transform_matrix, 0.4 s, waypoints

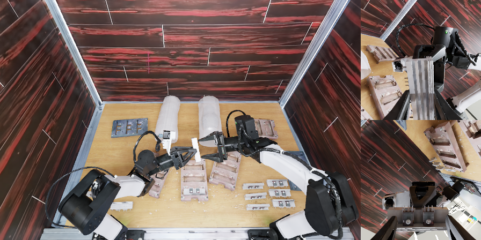R 284 -31 221, 2 95 -30, -70 -20 -68, 62. L 272 14 224, 36 -93 11, -67 -18 72, 28. Camera -111 57 890, 63 0 -78, 0 -100 -1
right matrix: 0.709 -0.705 0.018 0.284 -0.226 -0.203 0.953 -0.031 -0.668 -0.680 -0.303 0.221; gripper: 0.062
left matrix: 0.645 -0.674 0.361 0.272 0.332 -0.179 -0.926 0.014 0.689 0.717 0.108 0.224; gripper: 0.028

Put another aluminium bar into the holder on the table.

right matrix: 0.710 -0.703 0.047 0.283 -0.245 -0.183 0.952 -0.015 -0.661 -0.687 -0.302 0.225
left gripper: 0.000
